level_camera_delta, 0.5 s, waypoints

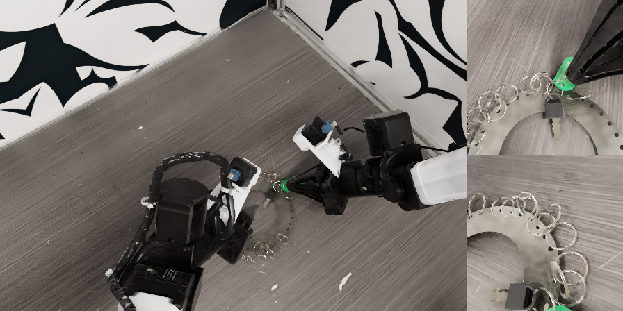R 102 726 366, -82 54 18, 40 33 85, 2. L 12 678 305, 51 55 66, 79 0 -61, 31. Camera 753, 0 86 50, 100 0 0

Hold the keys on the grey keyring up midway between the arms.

R490498486502503498498 L502513485492490504498
